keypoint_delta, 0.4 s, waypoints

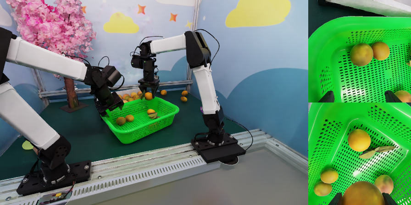R -27 278 723, 1 100 2, 92 0 -39, 46. L -194 315 600, 7 84 53, 81 -36 47, 64. Camera 432, 0 40 91, 100 0 0

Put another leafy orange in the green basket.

R491497478503500496492500499 L504501498506492509501501505
